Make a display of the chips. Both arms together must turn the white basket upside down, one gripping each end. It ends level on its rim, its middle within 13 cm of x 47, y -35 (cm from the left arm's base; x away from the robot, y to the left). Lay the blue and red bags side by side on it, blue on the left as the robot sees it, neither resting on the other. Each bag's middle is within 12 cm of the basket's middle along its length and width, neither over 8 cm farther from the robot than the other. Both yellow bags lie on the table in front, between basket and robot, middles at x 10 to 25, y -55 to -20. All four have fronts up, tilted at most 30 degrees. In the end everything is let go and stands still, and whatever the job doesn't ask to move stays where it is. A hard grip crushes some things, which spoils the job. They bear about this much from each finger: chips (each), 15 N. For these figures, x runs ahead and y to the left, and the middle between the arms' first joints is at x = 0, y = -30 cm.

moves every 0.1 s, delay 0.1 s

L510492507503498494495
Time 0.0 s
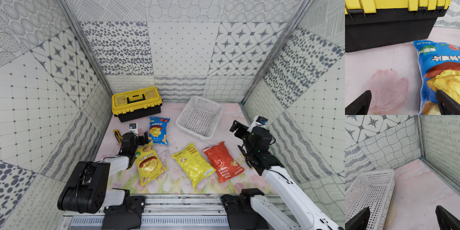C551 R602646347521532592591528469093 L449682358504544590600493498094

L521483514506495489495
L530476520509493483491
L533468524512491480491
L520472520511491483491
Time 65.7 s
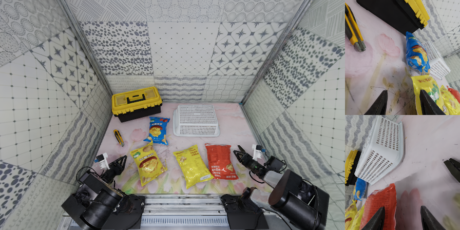C551 R602690325456539580565576498050 L431685318538520590567427488048

hold
R501501503495502506500
R501502506491504512500
R501504509487505517500
R498505509485505519500
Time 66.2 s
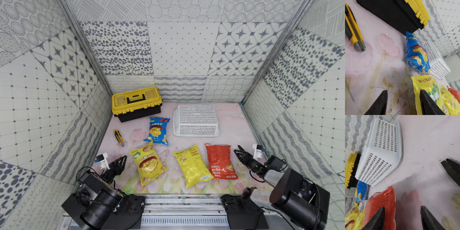C551 R603690326456540580560579494050 L431685318538520590567427488048

R494506509484505521500
R492506509483504521500
R487505512482502521500
R483504515482500520500
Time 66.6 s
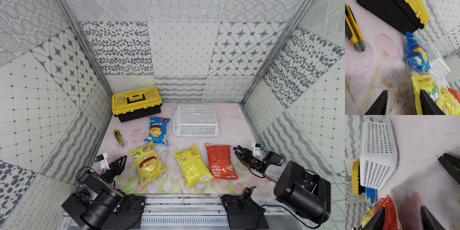C551 R602691330451543576544587480050 L431685318538520590567427488048

R479503516485496516495
R478504516487494514495
R484504509491496509495
R490503503494498506495
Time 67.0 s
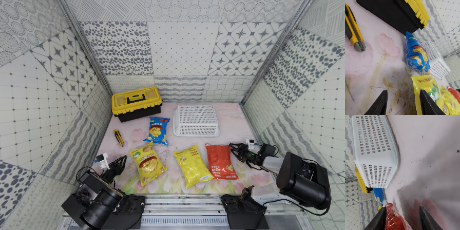C551 R596692336441544568533590470046 L431685318538520590567427488048

R495501498497499504495
R496501498498499502495
R496501498498499502495
R496501498498499502495
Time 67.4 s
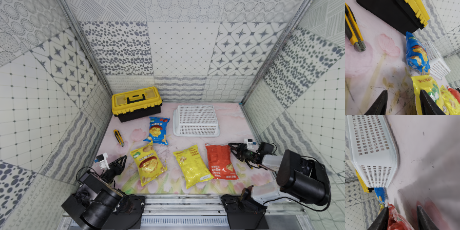C551 R596693336440544567530590468039 L431685318538520590567427488048

R497501498499499502495
R497500499499499501495
R498499500500499501495
R498498500500499500495
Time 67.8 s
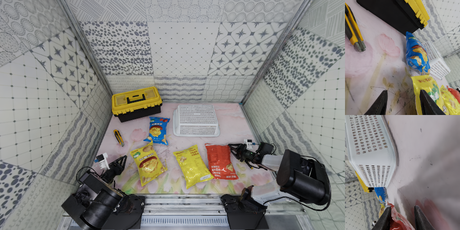C551 R595693336439545566529589466032 L431685318538520590567427488048

R500498500501500500495
R499499500501500500495
R500499500501500500495
R500499500501500500495
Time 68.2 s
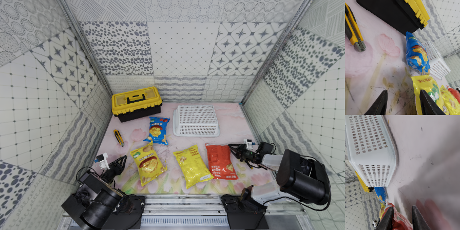C551 R595693336439545565529589466025 L431685318538520590567427488048

R500499500501500500495
R500499500501500500495
R500500500500500500495
R500500499500500500495
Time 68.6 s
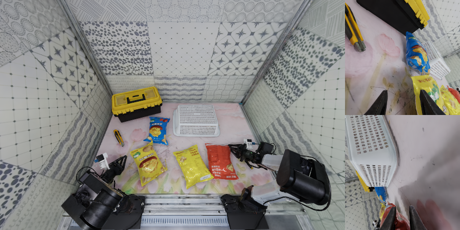C551 R595693336439544565529590467018 L431685318538520590567427488048

R500500499500500500495
R500500499500500500495
R500501499500500500495
hold
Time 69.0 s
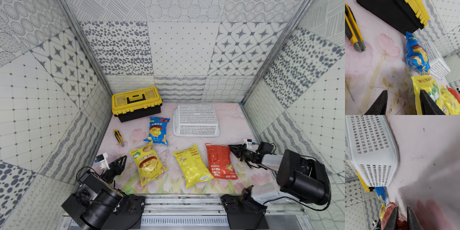C551 R595692336438544565529590467009 L431685318538520590567427488048

hold
hold
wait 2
R499492499
R499483499501501500500
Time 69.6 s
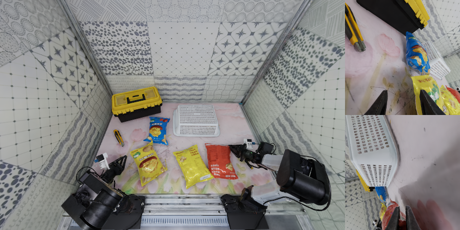C551 R595692336438544566529590467008 L431685318538520590567427488048

R500469499502501501500
R500459500502502502500
R500454502501502503500
R501449504502502504500
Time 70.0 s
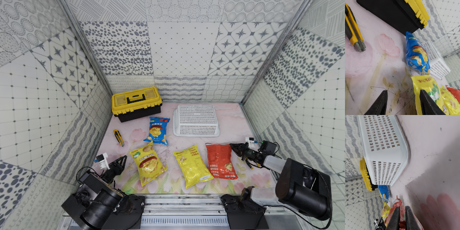C551 R594684336439542567530591470007 L431685318538520590567427488048

R500447503501502505500
R499448500500502505500
R498463499499501505500
R498478498498500505500
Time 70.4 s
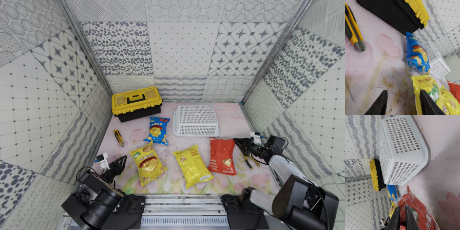C551 R595669337441539570530592474007 L431685318538520590567427488048

R498491499497500505500
R499494500498500504500
R501492502
R501492502
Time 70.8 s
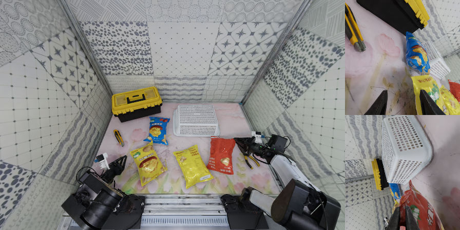C551 R594667336440540569527592471007 L431685318538520590567427488048

R501492503
R501495503
R501497502
hold
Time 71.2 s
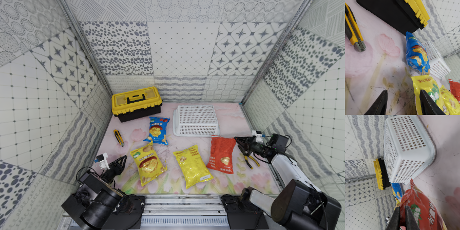C551 R594665336439538569526592472007 L431685318538520590567427488048

hold
hold
R504490508506499494500
R506481515511498489500
R508472521516497483500
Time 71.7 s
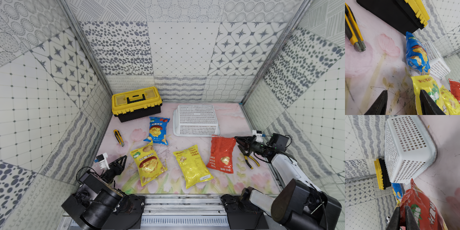C551 R595664337439538570527593473007 L431685318538520590567427488048

R510469524519496480500
R509469525520497477500
R509470525520497477500
R508469525520498476500
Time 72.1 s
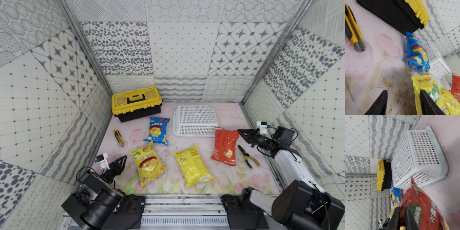C551 R597654344442534574541591490007 L431685318538520590567427488048

R509468526520498476500
R509466527521499475500
R508465527521500475500
R508464527521501474500
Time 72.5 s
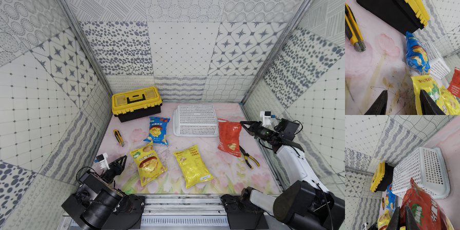C551 R599643351445531578557582507007 L431685318538520590567427488048

R508462528521502474500
R508460529521503474500
R508460530521504474500
R507460531520505473500
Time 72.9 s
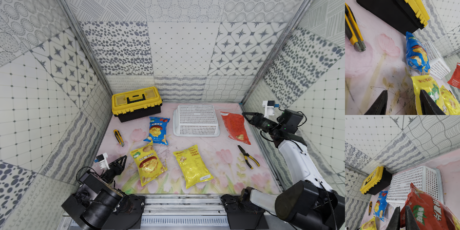C551 R600632358450528582572566521007 L431685318538520590567427488048

R508459533520506473500
R508460535519508473500
R509464537517510473500
R509469539515513473500
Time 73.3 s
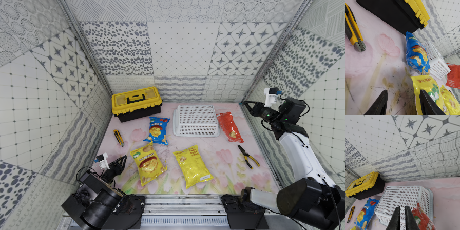C551 R600619367457523587585543530007 L431685318538520590567427488048

R509471541514515473500
R509476544511517473500
R509480546509518473500
R508488546506520473500
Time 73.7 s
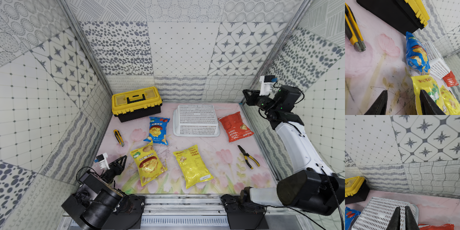C551 R599610380469521593594518528007 L431685318538520590567427488048

R507497545502522474500
R504507543499523474500
R503512541496524474500
R501518537494524474500
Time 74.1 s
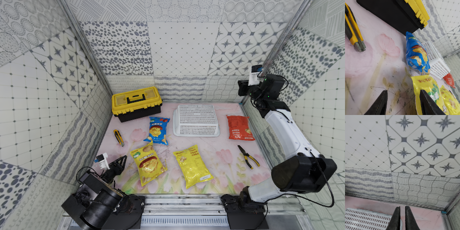C551 R595608397488523597599492514007 L431685318538520590567427488048

R500520533493524474500
R497523528492523474500
R495525524491522474500
R491527520491522473500
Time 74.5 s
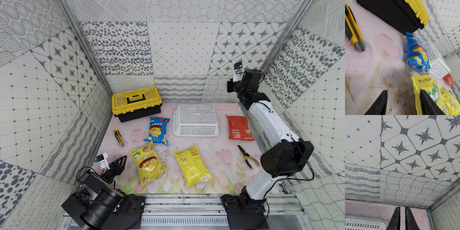C551 R590613406506529596596473503007 L431685318538520590567427488048

R488528517490521473500
R485529512490520473500
R483528509491520473500
R492521503493517479500
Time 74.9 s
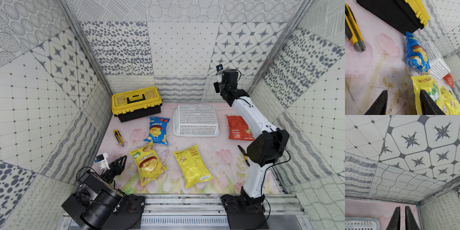C551 R581621413524533591587451495007 L431685318538520590567427488048

R491520500494516479500
R488520499494515479500
R488516499495514481500
R480522498494512480500
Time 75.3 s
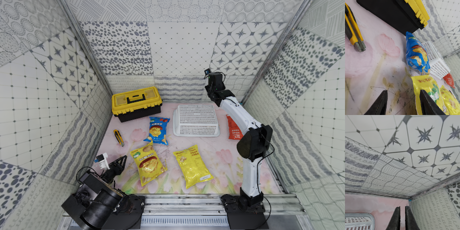C551 R574627416538533586576436491007 L431685318538520590567427488048

R478527495493512479500
R481525494494512480500
R479528492494512480500
R478529490494512479500
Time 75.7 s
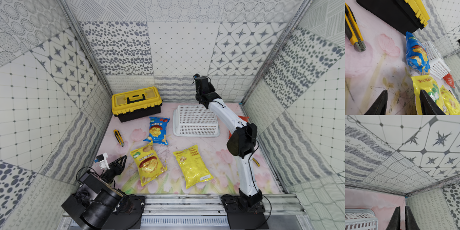C551 R563636416548531582563423492007 L431685318538520590567427488048

R479528489494512479500
R478530487494511479500
R479531485494511480500
R481531484495510480500
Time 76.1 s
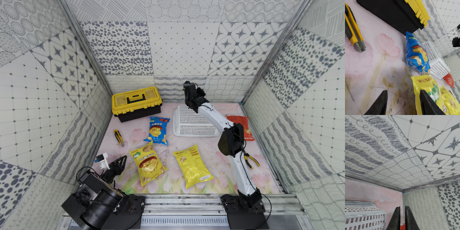C551 R554646414556527578549413495007 L431685318538520590567427488048

R488521487497509485500
R493519488498509487500
R496519490500509489500
R496519491500508490500
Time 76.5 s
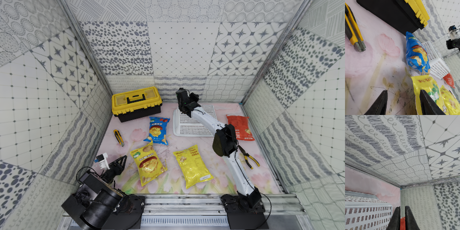C551 R549652412561525576540408498007 L431685318538520590567427488048

R495519491501507491500
R495517491500506492500
R498517491501506494500
R501518492500506494500
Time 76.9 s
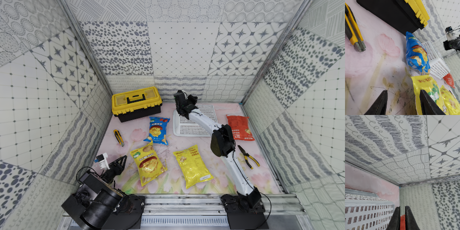C551 R547656411563522575536407497007 L431685318538520590567427488048

R503520493500505495500
R503521493500505495500
R503521493500505495500
R503517494500505496500
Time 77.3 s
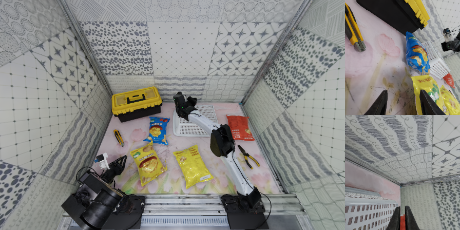C551 R547660411563521574535406497007 L431685318538520590567427488048

R503513494501505496500
R503512494500505496500
R503512494500505496500
R504512493500505496500
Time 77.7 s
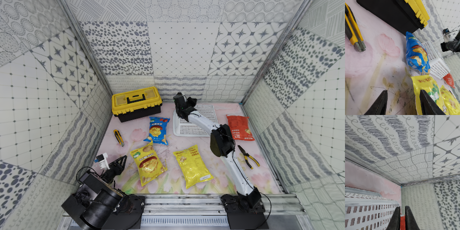C551 R547660411563521575535406497007 L431685318538520590567427488048

R504512493500505496500
R504512493500505496500
R503509494500504496500
R501506495500503497500
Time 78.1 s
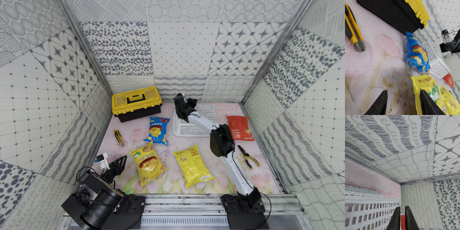C551 R548662410565520573534406496007 L431685318538520590567427488048

R500503497
R499500498
hold
hold
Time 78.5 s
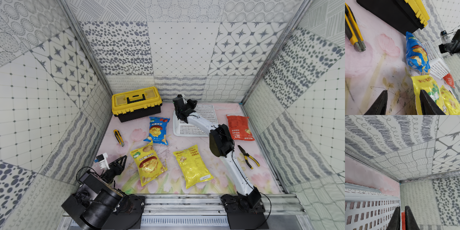C551 R548663409567519572532405495007 L431685318538520590567427488048

hold
hold
hold
hold
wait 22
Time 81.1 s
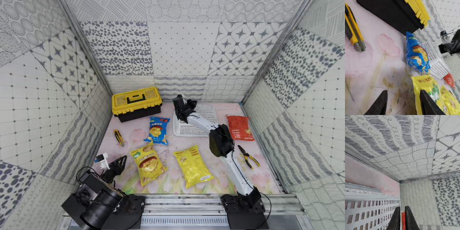C551 R548663409567519572531405496007 L431685318538520590567427488049

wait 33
R513494505497500499500
R526488509495499498500
R530486510494499498500
R539480511492499498500
R542475512492498498500
R542475510491497497500
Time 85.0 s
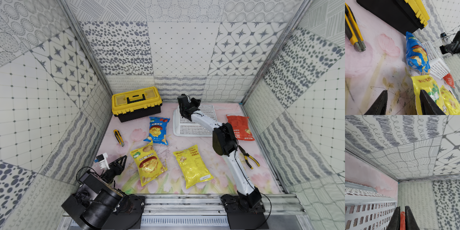C551 R557663412567523570529404503007 L431685318538520590567427488049

R529481506492496498500
R528486505491496497500
R532492504489495496500
R538494503486495496500
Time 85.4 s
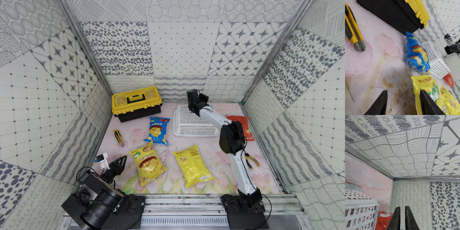C551 R569658414568527569527404511007 L431685318538520590567427488049

R529493503490495497500
R533491502490496497519
R535493499489495497519
R540495498486495497511
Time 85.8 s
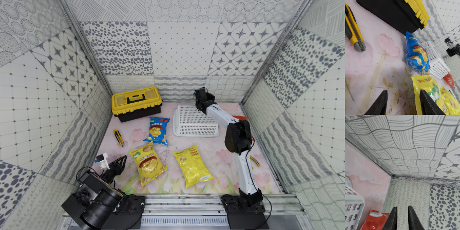C551 R581658415567533567524406523020 L431685318538520590567427488049

R528494499490495498500
R529496497490495498528
R533500494488494497528
R539502492485494497515
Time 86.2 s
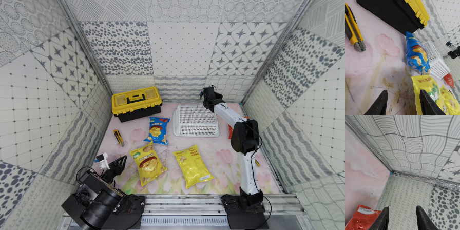C551 R592659414566539564521409534045 L431685318538520590567427488049

R527498495489494498500
R529497493489494499529
R531500489488493499529
R535504486486493499515
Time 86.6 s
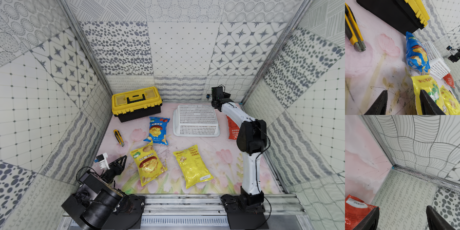C551 R604661411565546560519413546074 L431685318538520590567427488049

R524501490489494499500
R527501488489494500507
R528504485488493500507
R533506480486492500500
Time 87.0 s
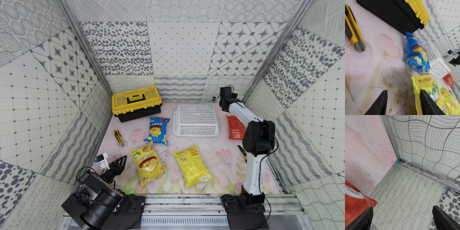C551 R614663407563554556517420557086 L431685318538520590567427488049

R523502486490493500500
R525502484490493501500
R525505481489492502500
R528508475486491503500
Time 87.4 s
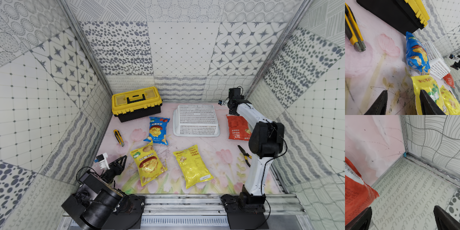C551 R624666401560560552515427567088 L431685318538520590567427488049

R518504482489492502500
R521505479490493502500
R520508476489492503500
R522512470487491504500
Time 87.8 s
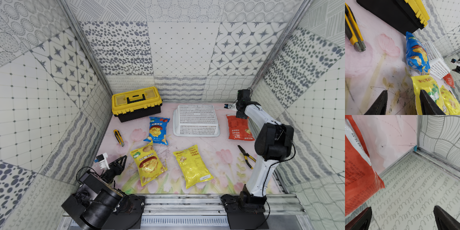C551 R632668394556568548514435575088 L431685318538520590567427488049

R515506478490492504500
R517506475490492505500
R515508472490491506500
R517512465488490507500
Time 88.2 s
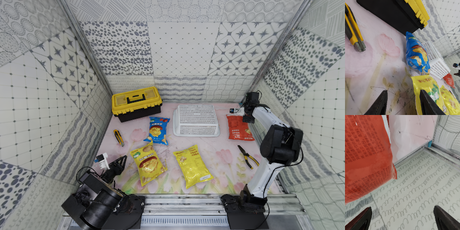C551 R640672384550575542513445582088 L431685318538520590567427488049

R511509473491491505500
R511508472491491506500
R507509471492490507500
R506510469492490508500
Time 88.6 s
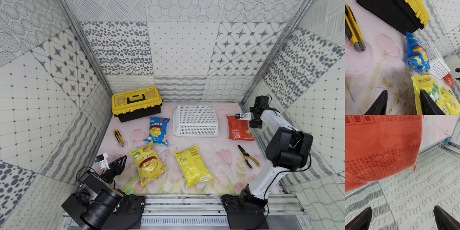C551 R646675376545581538512452587088 L431685318538520590567427488049

R504509472492491507500
R502505482495493505500
R499505486496493505500
R498505485496494505500
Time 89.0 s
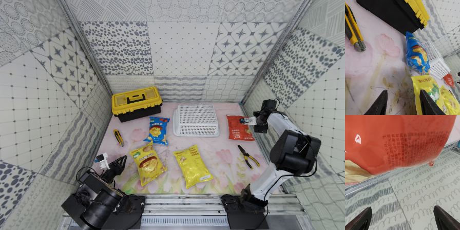C551 R649677368539585535511458590088 L431685318538520590567427488049

R498504484496494505500
R499503485497495505500
R499502486497495504500
R498502488497495504500
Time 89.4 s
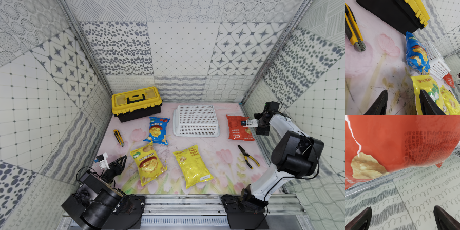C551 R649678364534588534509461592088 L431685318538520590567427488049

R498503488497496504500
R498503488497496504500
R498503489498496504500
R497501492498497503500
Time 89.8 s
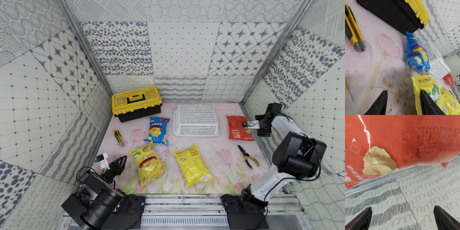C551 R650679362532589533508462592088 L431685318538520590567427488049

R496500495499497502500
R496500496499497502500
R496500497499498502500
R496499497499498502500
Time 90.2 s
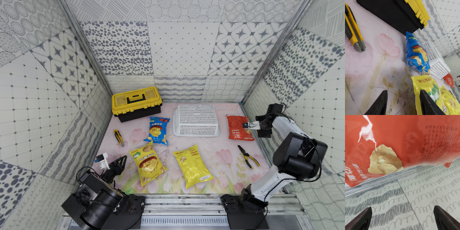C551 R650679361531589533507463593088 L431685318538520590567427488049

R497499497
R498499498
hold
hold
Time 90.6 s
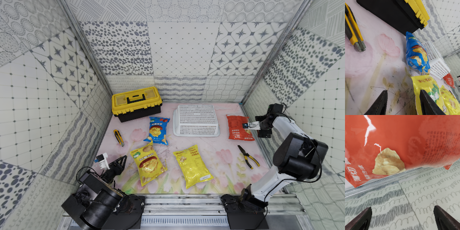C551 R649679360529590533507464593088 L431685318538520590567427488049

hold
hold
hold
R504507506501498505500
R506515511503496509500
